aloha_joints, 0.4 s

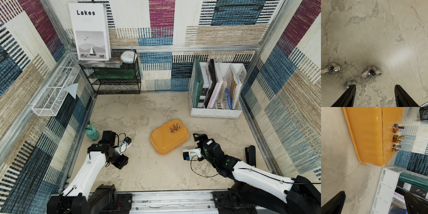R joints 40 59 19 6 18 -79, 266 -144 99, 78 28 -55, 52 19 83, 88. L joints -2 61 36 -52 10 34, 192 270 62, 19 -17 -97, -60 -80 3, 61. Camera -106 52 891, 62 0 -78, -2 -100 -1
[-0.030, 1.068, 0.625, -0.908, 0.166, 0.587, 0.68, 0.705, 1.030, 0.340, 0.099, 0.307, -1.383, 0.99]

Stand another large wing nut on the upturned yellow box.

[-0.023, 1.064, 0.601, -0.841, 0.192, 0.614, 0.68, 0.705, 1.030, 0.340, 0.099, 0.307, -1.383, 1.00]
